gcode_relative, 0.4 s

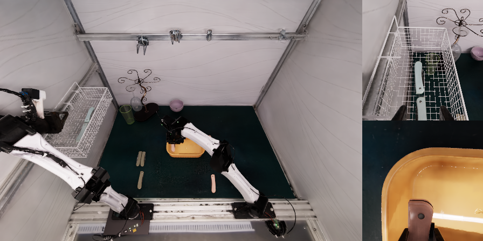R 365 110 80, 20 16 -97, 4 -99 -15, 24. L 251 516 470, 91 -2 -42, -1 -100 1, 34. Camera -124 68 879, 64 -1 -77, -1 -100 0

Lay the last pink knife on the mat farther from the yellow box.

T1 G91 G1 X-1.4 Y2.7 Z2.9 A0.3 B0.4 C0.1 S17.1
T2 G91 G1 X0.0 Y0.0 Z0.0 A0.0 B0.0 C0.0 S34.0
